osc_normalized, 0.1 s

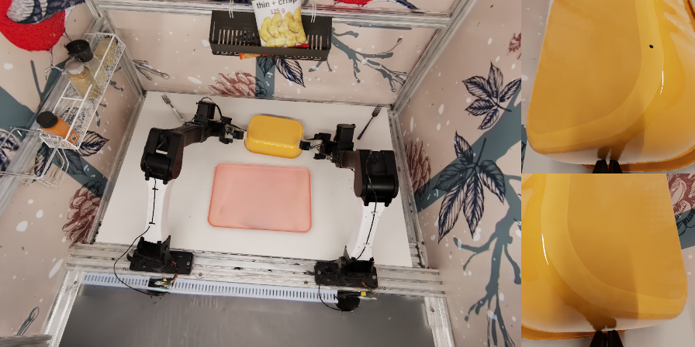R 503 -173 42, 55 68 -48, 73 -11 68, 0. L 527 84 46, 32 -82 -47, -74 10 -67, 0. Camera -150 -19 983, 46 2 -89, 7 -100 2

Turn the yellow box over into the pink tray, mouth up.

[0.008, -0.013, 0.036, -0.005, -0.006, -0.008, 1.00, 0.006, 0.005, 0.027, -0.001, -0.008, 0.005, 1.00]
